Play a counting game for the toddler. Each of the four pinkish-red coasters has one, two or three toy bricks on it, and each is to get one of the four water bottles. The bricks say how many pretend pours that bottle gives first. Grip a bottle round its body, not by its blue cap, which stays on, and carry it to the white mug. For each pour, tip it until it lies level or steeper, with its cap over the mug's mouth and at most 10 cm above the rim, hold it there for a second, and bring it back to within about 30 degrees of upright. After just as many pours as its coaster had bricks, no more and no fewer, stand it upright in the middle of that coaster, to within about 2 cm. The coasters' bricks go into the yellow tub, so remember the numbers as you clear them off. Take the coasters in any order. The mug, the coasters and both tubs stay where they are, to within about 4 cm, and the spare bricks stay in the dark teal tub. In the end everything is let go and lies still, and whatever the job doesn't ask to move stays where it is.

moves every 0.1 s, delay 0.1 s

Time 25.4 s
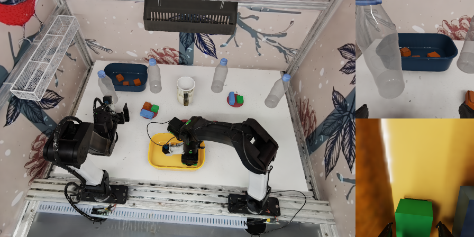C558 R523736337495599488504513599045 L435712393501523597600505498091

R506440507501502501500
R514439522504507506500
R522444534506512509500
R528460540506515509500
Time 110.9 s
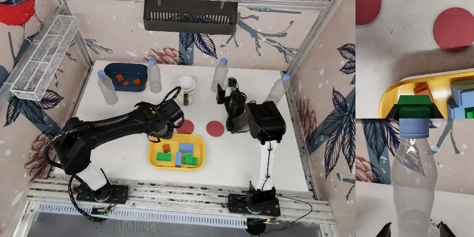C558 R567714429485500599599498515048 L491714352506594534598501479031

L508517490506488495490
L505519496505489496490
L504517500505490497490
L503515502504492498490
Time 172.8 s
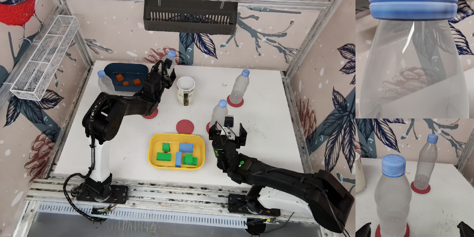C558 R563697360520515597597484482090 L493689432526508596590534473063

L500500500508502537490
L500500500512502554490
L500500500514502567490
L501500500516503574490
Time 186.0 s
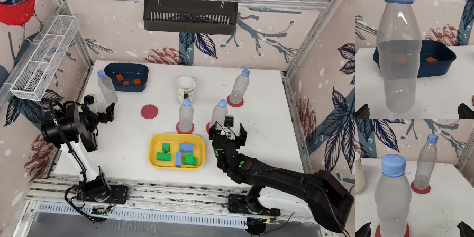C558 R563697360520515597597484482090 L420714399529512595596498471089

L490490511507502504500
L492490509506502504500
L493491509506502504500
L493489509506502504500
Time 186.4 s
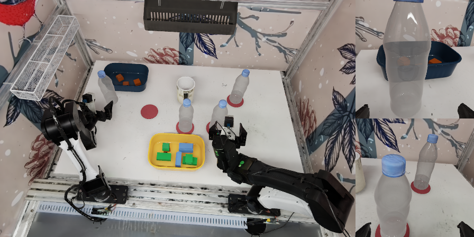C558 R563697360520515597597484482090 L418715401529511595596498471089

L492490510506502504500
L494490508506502504500
L496490506506502504500
L498489504506502504500
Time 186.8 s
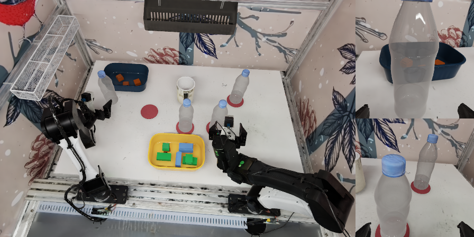C558 R563697360520515597597484482090 L416715403529511595596498471089

L498487503506502504500
L498487503506501504500
L498487503506501504500
L498488503505501504500
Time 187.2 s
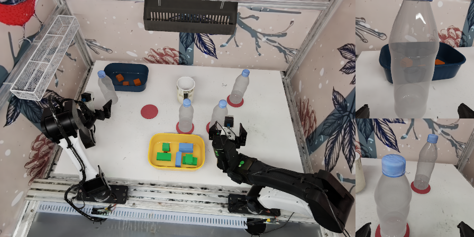C558 R563697360520515597597484482090 L416714403529510595596499471089

L499491502504501503500
L499495501
L500498500
hold
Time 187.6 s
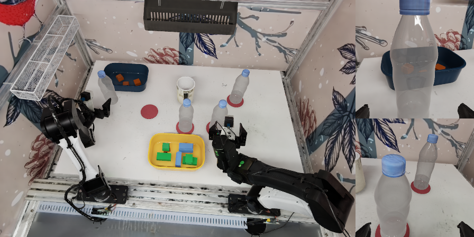C558 R563697360520515597597484482090 L416712404530507595595503470089

hold
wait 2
L502502515
L504503527499499499500
L506506533498498499500
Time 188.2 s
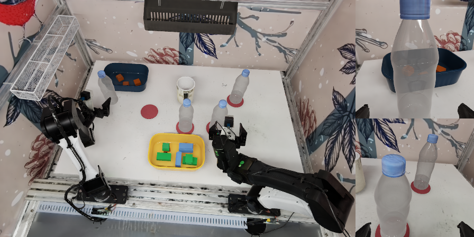C558 R563697360520515597597484482090 L415710408530504595595505470089

L507511523495498498500
L505514518494497497500
L504514516494498497500
L502513517495498497500
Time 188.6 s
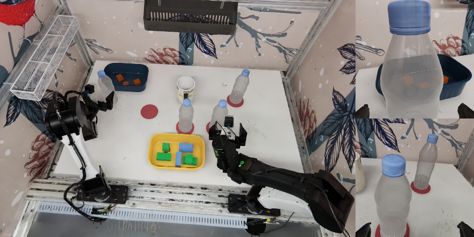C558 R563697360520515597597484482090 L418710415531504595595506469089

L503512515495498497500
L505512512495499497500
L505511510495499497500
L503511510495498497500
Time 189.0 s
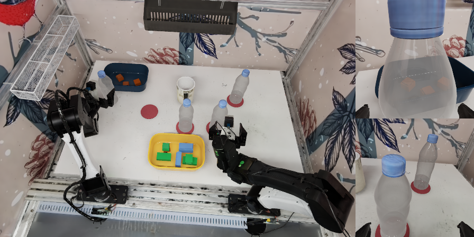C558 R563697360520515597597484482090 L419710419531504595595506469089

L503511510495498497500
L504511510495499498500
L503512507495499498500
L502512505495499497500
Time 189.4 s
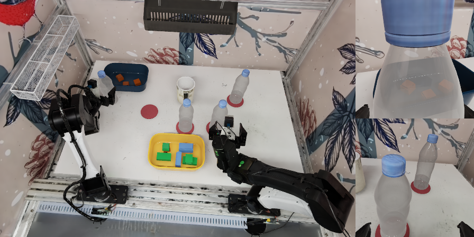C558 R563697360520515597597484482090 L420710421531504595595506469089

L502512503496499497500
L502511502496499497500
L502510502496499498500
L502507501497499498500
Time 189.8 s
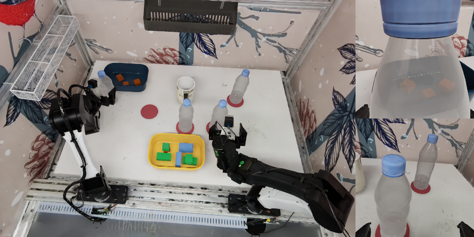C558 R563697360520515597597484482090 L420711422531505595595505469089

L502507501497499498500
L501506501497499498500
L500505500
L500503500
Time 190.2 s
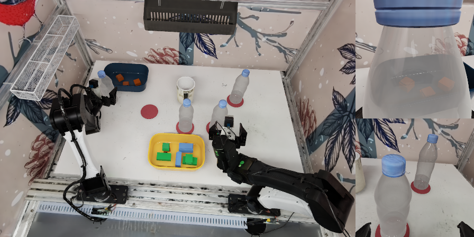C558 R563697360520515597597484482090 L420713422530507595595503470089

hold
hold
hold
hold
L500499500501500500460
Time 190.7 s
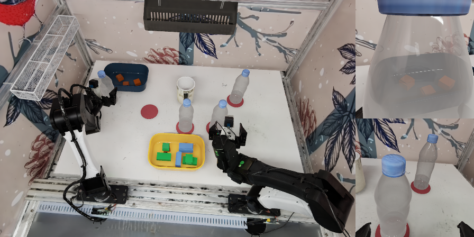C558 R563697360520515597597484482090 L420713422529507595595503470089

L500499500501500500460
L500499500501500501460
L500499500501500501460
L500499500501500501460
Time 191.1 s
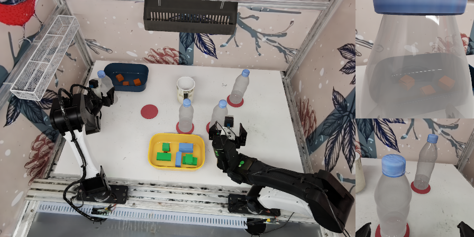C558 R563697360520515597597484482090 L420713422529507595595502470063

L500499500501500501460
hold
hold
L500495499496500499490
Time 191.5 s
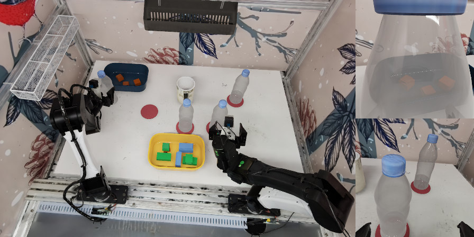C558 R563697360520515597597484482090 L420713422529507595595503470063

L500491498492499498490
L500476497491496498490
L502461496493493500490
L519451493497493503490
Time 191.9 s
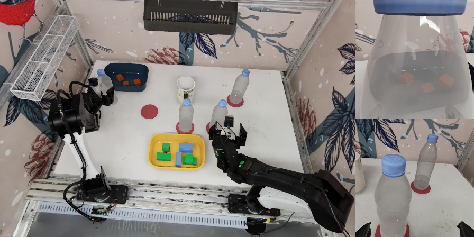C558 R563697360520515597597484482090 L420710422526515595596499473063

L535448491500493505490
L543461492501495506490
L539473495500495507490
L530480497501494507490
